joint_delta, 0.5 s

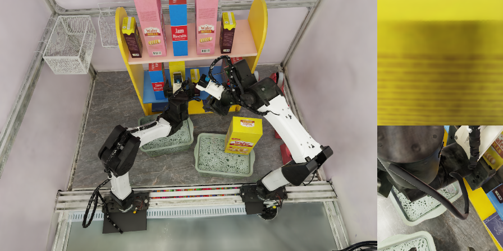R joints 31 86 103 -68 -21 -27, 281 -68 331, 31 61 -73, 90 -44 2, 39. L joints -43 106 68 35 -45 -2, 462 39 250, 100 3 -6, 3 -100 1, 86. Camera -155 24 992, 47 -2 -88, -7 -100 -2

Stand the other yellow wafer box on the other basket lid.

R500500500500500500501 L505502499507510508501
